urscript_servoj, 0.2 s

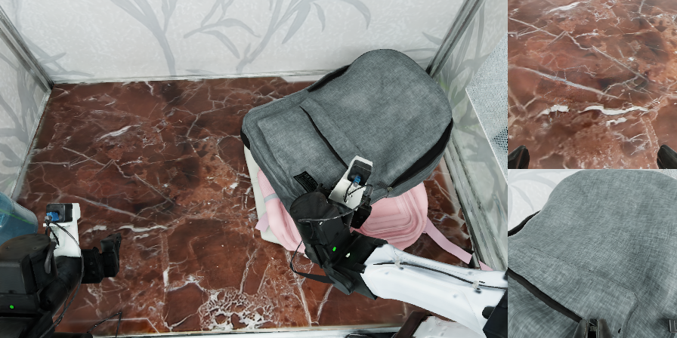R joints 44 78 28 20 69 33, 311 -222 168, 86 -47 -20, -49 -87 -7, 9. L joints -4 25 23 -39 -1 -3, 211 290 139, 76 -4 -65, -3 -100 2, 93. Camera -7 -26 789, 48 0 -87, -4 -100 -2
servoj([0.7711, 1.3665, 0.4912, 0.3406, 1.2025, 0.5752]) # right
rq_move(231) # right
servoj([-0.0667, 0.4303, 0.4045, -0.6731, -0.0140, -0.0585]) # left
rq_move(1) # left

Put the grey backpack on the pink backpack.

servoj([0.7685, 1.3879, 0.4587, 0.3106, 1.1740, 0.5991]) # right
rq_move(255) # right
servoj([0.1015, 0.2656, 0.3477, -0.6759, -0.0687, -0.0693]) # left
rq_move(0) # left
